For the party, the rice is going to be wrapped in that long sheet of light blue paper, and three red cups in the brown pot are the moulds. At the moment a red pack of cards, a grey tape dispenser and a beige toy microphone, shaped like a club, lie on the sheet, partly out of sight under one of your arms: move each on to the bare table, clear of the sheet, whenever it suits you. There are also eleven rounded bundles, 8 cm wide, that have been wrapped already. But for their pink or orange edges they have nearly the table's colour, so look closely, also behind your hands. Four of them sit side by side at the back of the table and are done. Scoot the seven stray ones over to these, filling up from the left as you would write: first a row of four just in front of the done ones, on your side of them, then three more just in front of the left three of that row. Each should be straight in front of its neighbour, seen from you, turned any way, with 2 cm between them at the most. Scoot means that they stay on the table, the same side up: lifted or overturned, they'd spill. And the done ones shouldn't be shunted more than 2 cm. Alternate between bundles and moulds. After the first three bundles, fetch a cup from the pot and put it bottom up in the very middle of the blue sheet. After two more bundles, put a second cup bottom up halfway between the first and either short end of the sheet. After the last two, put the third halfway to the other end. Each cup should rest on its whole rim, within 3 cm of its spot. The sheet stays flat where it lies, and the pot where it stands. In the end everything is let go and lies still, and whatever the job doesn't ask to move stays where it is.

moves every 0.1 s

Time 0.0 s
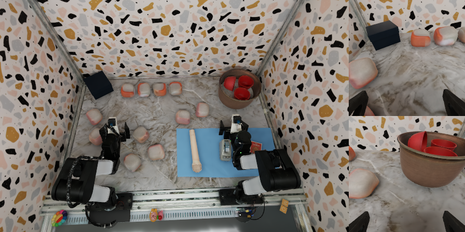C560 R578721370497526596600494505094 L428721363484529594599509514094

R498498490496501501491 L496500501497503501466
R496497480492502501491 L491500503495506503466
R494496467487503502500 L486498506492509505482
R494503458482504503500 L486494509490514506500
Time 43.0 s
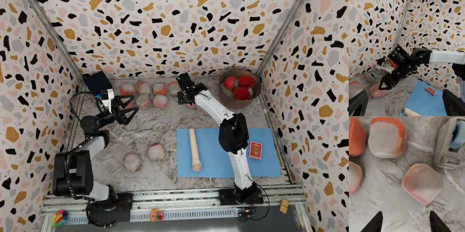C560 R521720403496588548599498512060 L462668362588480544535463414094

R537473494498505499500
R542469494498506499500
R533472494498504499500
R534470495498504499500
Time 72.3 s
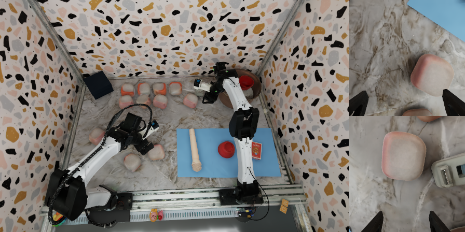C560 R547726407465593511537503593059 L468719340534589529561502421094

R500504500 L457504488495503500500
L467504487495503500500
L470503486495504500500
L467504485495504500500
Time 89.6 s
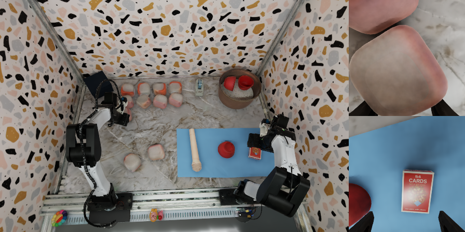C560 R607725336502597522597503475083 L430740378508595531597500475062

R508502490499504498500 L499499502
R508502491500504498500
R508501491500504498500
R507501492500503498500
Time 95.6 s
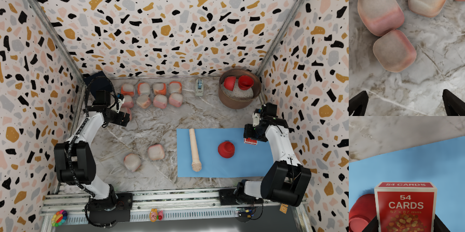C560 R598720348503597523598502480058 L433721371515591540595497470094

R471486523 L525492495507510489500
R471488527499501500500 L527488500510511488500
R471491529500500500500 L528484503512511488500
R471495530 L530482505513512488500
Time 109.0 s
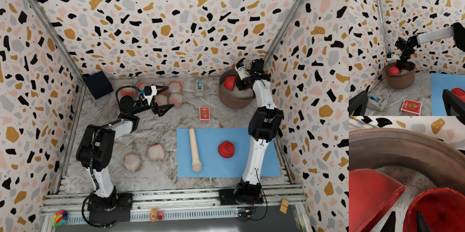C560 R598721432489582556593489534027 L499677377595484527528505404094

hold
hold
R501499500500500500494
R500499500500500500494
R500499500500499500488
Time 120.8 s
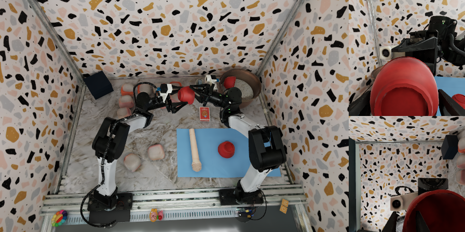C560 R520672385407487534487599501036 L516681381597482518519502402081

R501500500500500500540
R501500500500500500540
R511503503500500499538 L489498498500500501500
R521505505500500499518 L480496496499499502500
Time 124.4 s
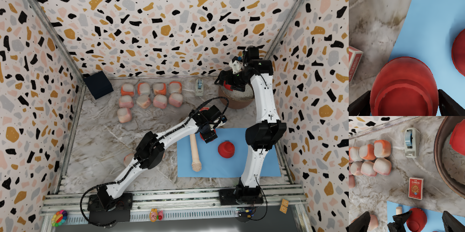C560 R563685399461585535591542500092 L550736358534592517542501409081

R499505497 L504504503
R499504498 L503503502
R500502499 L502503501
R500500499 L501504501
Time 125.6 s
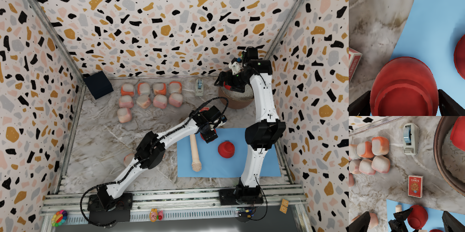C560 R563687398461586532591542499092 L551737359535592518544501410081

L501498499
hold
hold
hold
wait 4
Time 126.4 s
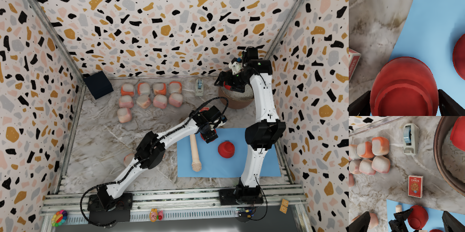C560 R563687398461586532591542499092 L551737358536592517543500410081

L500499500500500501514
L500499501500500501514
L500499501500500501509
hold
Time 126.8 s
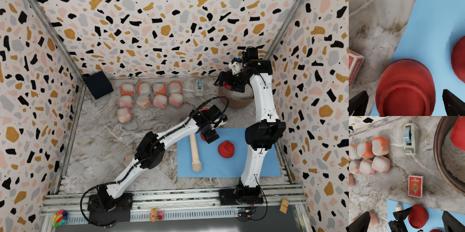C560 R563687398461586532591542499092 L551735359537591518543500410094

L497504498
L497504498
L498503499
L499500501
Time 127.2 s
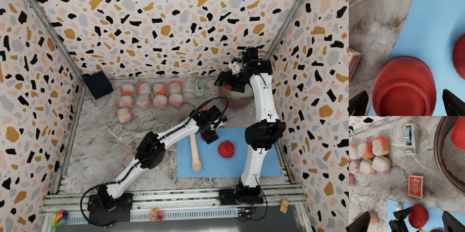C560 R563687398460586532591542499092 L551737358535592517543500410094

hold
L501498501
L498486500
L494474498
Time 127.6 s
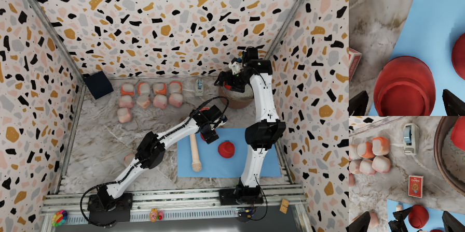C560 R563687398460586532591542499092 L551735358535592517543500410094

R498505493500500498500 L487463496500498500500
R497510487500500496500 L481456492500497500500
R496512483501500495500 L479450491501496499500
R494511481504500492500 L472450487502493497500
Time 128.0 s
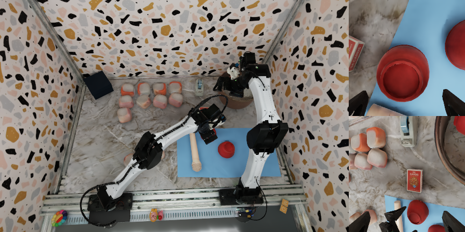C560 R562691392462588528591540498092 L546730355532594515545499411094

R494513479505500490500 L465457485503490496500
R495518477505501489500 L459468484503487497500
R498512488505501491500 L477474494504490495500
R500514489505502491500 L480477497505489494500
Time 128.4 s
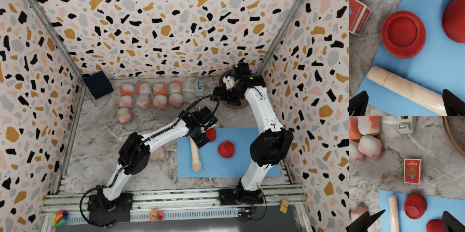C560 R559696384468590529594534500092 L534724348528595516553499415094

R500517488505502490500 L475481495505488494500
R498524478502502489500 L463484488504486496500
R498516484503501491500 L472478493505488494500
R499514485504502491500 L474476496506487493500
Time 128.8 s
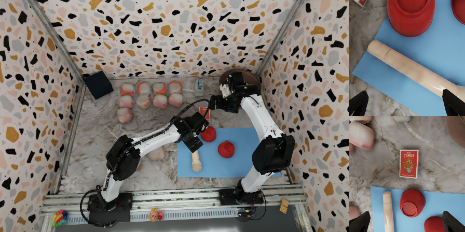C560 R557703376474592529596527500092 L524724343526595519561499421094

R500518483504502490500 L471479495506486493500
R499523476503502489500 L462485490504485496500
R499518483503502490500 L470485493504487496500
R500516486503503491500 L470485494505487495500
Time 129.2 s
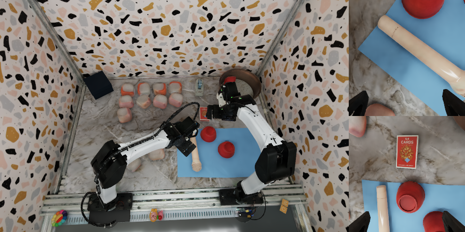C560 R555708368481594529598520502092 L514722338524594523569500428094

R501516487503503490500 L467487493505486496500
R501521481502503490500 L459489488503484497500
R502516484502502491500 L468488493504487497500
R503514488503503492500 L467489493504486496500
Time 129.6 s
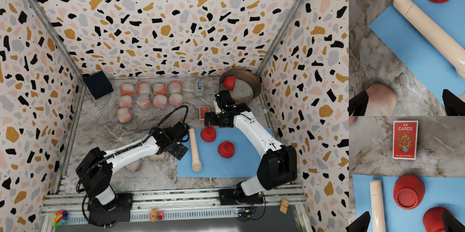C560 R553714362487595529599513502092 L504721333522594527577500436094

R504512490503503492500 L464492490503486497500
R503515487502503492500 L456494486502485498500
R503512490502502493500 L465493490503487498500
R504511492502502493500 L464494489503487499500
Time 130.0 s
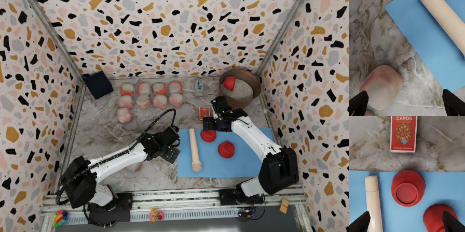C560 R553717357491595530600509502092 L494719328521593530584499446094

R504510493502502493500 L460498487502486500500
R504511491502502493500 L452501483501485501500
R505509492502502494500 L460500486501487501500
R506508494502503495500 L460500486501487501500
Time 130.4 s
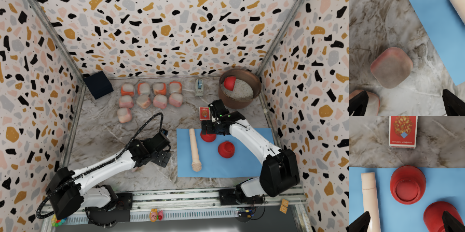C560 R552719355494595530600506502092 L484719323518593533590499456094

R506506496502503495500 L458503485501486501500
R505507495502502495500 L450505481500484502500
R505507496501501495500 L458504485500487502500
R506506496501501495500 L459504485500487502500
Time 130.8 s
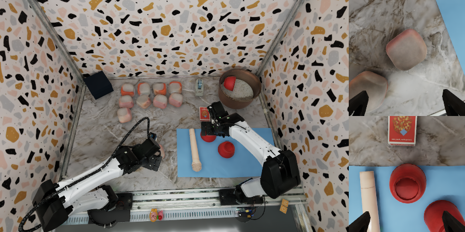C560 R552720354495595531600505501092 L473718318515593535594498467094

R506505498501502495500 L456508484500486503500
R505506497501502495500 L451509480499485503500
R506506497501502495500 L458508484500487503500
R506506497501501495500 L464510486499489503500
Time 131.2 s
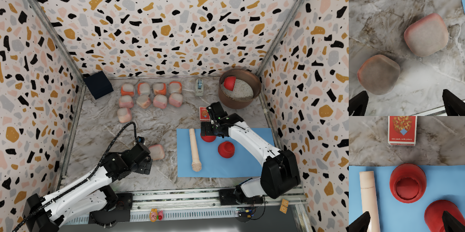C560 R552720353495595531600505501092 L463719313511592537597497478094

R507505498501501496500 L468513487499491504500
R506504498501501496500 L469514488499491504500
R506504498501501496500 L473512489500492503500
R506504498501501496500 L476511491500493503500
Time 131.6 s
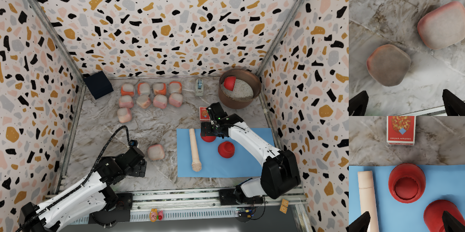C560 R552721353497595531600503501092 L457721310508593536599498484094

R506503499501501497500 L479510492500494503500
R504502500 L481510493500495503500
R502500500 L482510494500495503500
L482510494500495503500
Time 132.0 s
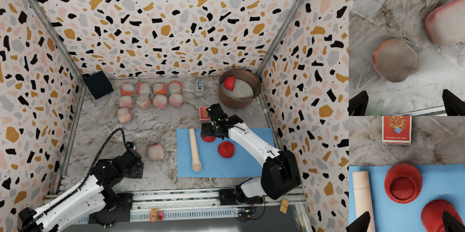C560 R553721353499595532600501500092 L454722308507593537599498488094

L482509494500495503500
L485508495500496503500
L487507496500497503500
L489507497500498503500
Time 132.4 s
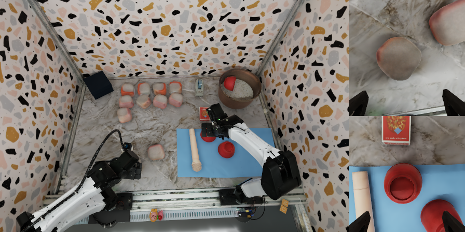C560 R553721353499595533600501500092 L452722307507592538599497490094

L490507497499498503500
L491507497499498503500
L491507497500498503500
L493506498
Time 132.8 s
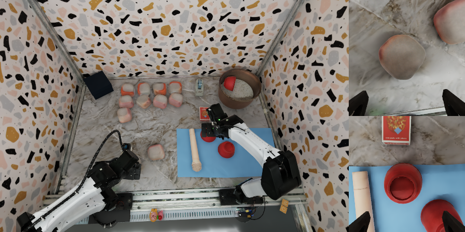C560 R553721353499595533600501500092 L450724307505593537600498491094

L495503499
L498501500
hold
hold
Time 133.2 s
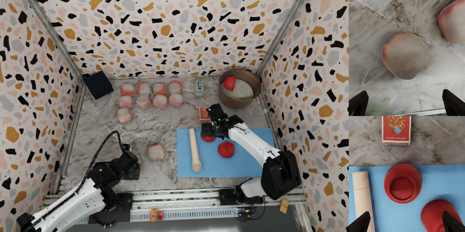C560 R553721353499595533600501500092 L449724307503593537600500492094

hold
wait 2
R498506503
R496511506499499500500
R494516508
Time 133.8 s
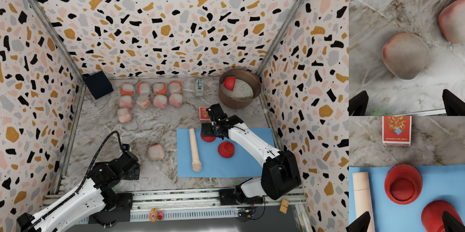C560 R553722354499594533600501500092 L449724307503593537600500493094

R493520510
R495526510
R497527510
R498521508
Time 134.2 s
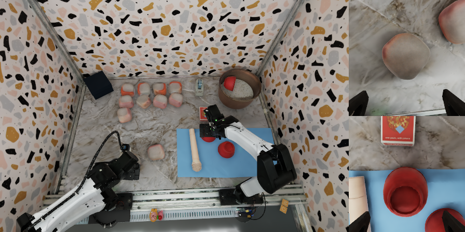C560 R552728355499595532600501500092 L449724307503593537600500493094

R498518508
R498516508
R499518507
R500516505
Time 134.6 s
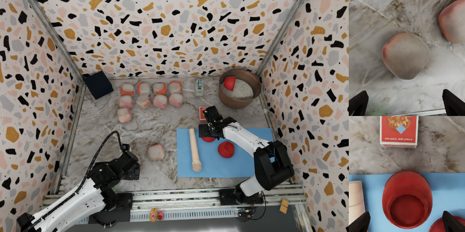C560 R551732357499594533600501500092 L449724307503593537600500493094

R500515505
R500514505
R501515505
R501513503
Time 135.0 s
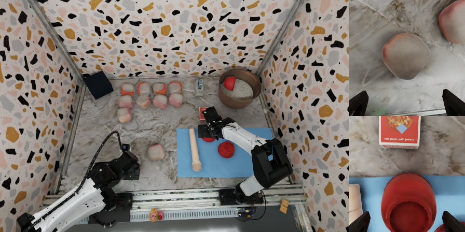C560 R551734357499594533600501500092 L449724307503593537600500493094

R501513503
R502512504
R502512503
R502511502
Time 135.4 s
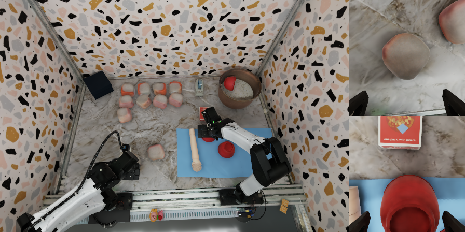C560 R550735358498594533600502500092 L449724307503593537600500493094

R503509501
R503508501
R503508501
R503508501
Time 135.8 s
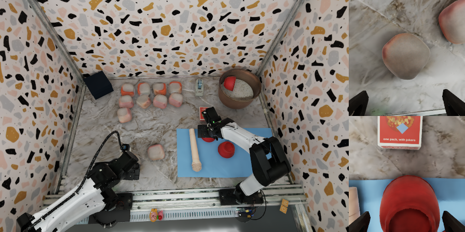C560 R551736358498594533600502500092 L449724307503593537600500493094

R502507501
R501503501
hold
hold
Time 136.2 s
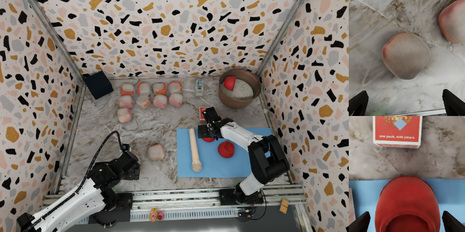C560 R551738358499595532600501501092 L449724307503593537600500493094

hold
hold
R499499501501499500495 L500500500500501500495
R499499500501499500495 L500500500500501500495
R500499500500500500493 L500500500500500500493
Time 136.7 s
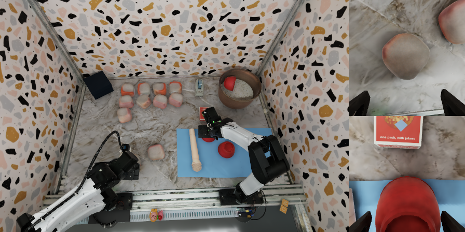C560 R551738358498595532600501502087 L449724307503593538600499493089

R500500500500500500493 L501500500499501500493
R500500499500500500493 L501500500499501500493
R500500499500500500493 L501500500499501500493
R500500499500500500493 L501500500500500500493
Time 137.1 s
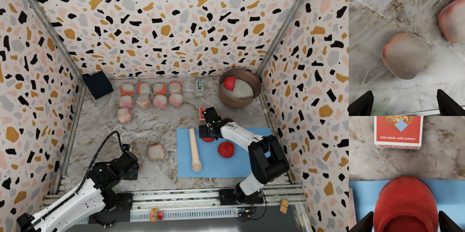C560 R551738358498595532600501502081 L449724307503593537600500492078

R500500499500500500495 L501500500500500500493
R500500499500500500495 L500500500500500500493
R500500499500500500506 L500500500500499500493
L500499500500500500493
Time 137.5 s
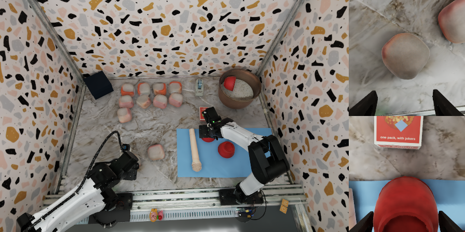C560 R551738358498595532600501502081 L449724306503593537600500492068

L500499500500500500493
L500499500500500500494
hold
hold
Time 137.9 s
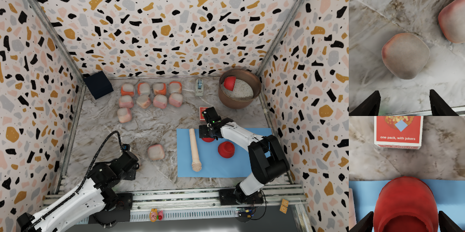C560 R551738358498595532600501502081 L449725306503593537600500492062

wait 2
R501487499
R501475500
R504461498
R505448501501501500500
R507445501502502501500
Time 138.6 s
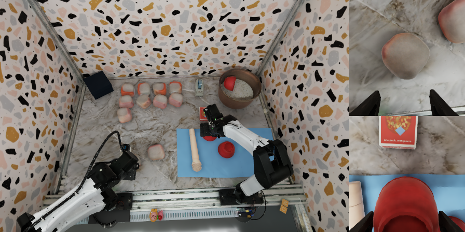C560 R552729358499595532600501501081 L449725306503593537600500492062

R517451495501504500500
R526460488499506499500
R531465484498507499500
R535470484499507499500
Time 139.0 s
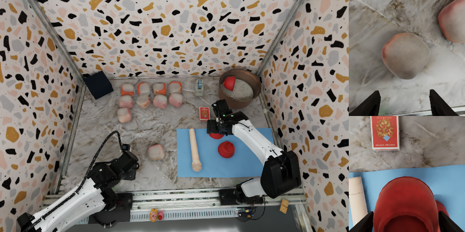C560 R560718355501595532600501494081 L449725306503593537600500492062

R537474484500507500500
R539479483501507500500
R539486481500507500500
R539494478499507500500
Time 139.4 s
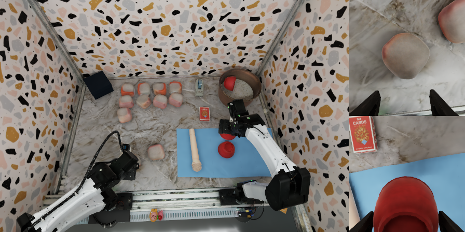C560 R573712351504594533599502483081 L449724306503593537600500492062

R539497478498507500500
R526498485498504500500
R526498486499504500500
R529500486499504500500
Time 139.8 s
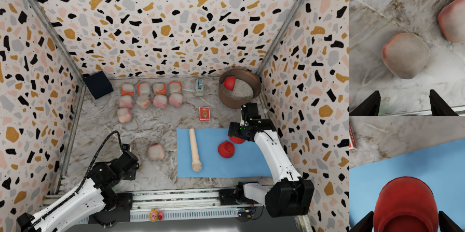C560 R584712346507595531597501475081 L449724306503593537600500492062

R537501482500506500500
R525499488500504500500
R522504489501502500500
R524511489500502500500
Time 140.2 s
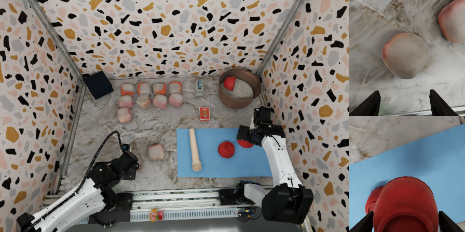C560 R594714341509595530594501467081 L449724306503593537600500492062

R533516486501505500500
R532520489502505500500
R528522495504503499500
R524523498504501499500
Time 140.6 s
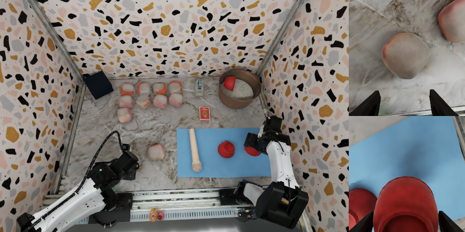C560 R604723334512596526591500458081 L449724306503593537600500492062

R516513504504499499500
R510511509505498498500
R505513511504498499500
R503518507503498499500
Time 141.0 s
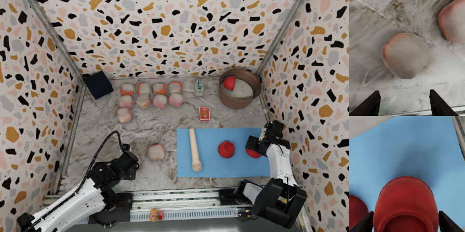C560 R607729333512595527591500458081 L449724306503593537600500492062

R503516507
R504511508503499499500
R505507509503500499500
R505507508
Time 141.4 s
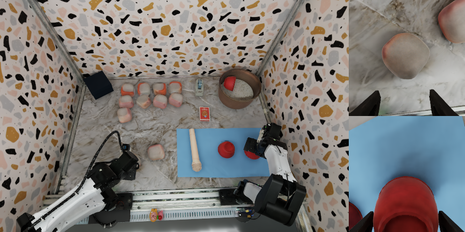C560 R607733334513595528591500458081 L449724306503593537600500492062

R504507506
R504507505
R504507505
R503505505
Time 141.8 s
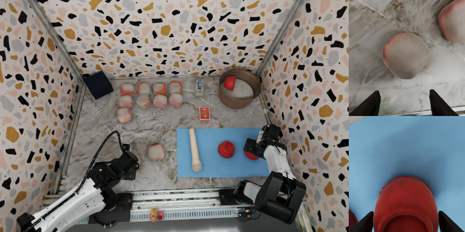C560 R608736334513595528591500458081 L449724306503593537600500492062

R503502505
R502500505
R502499504
R502499504
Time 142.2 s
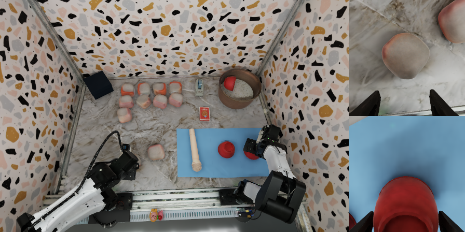C560 R608736334513595529591500458081 L449724306503593537600500492062

R502500503
R501500503
R501499503
R501498503
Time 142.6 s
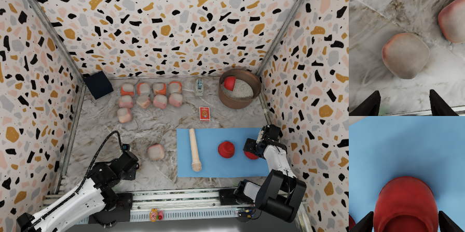C560 R608737335513595529591501458081 L449724306503593537600500492062

R501498502
R501498502
R501498502
R501498502
R501498502
R501498502
R501498502501500500514 L500509500
R501498501501500500513 L501517500
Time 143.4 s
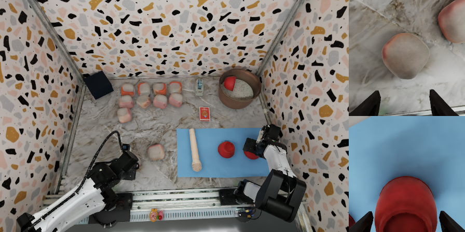C560 R608737335513595529591501458089 L449725307503593537600500492062

R500499501500500500508 L501525499500499500500
L500531498
L501532500
L502532502
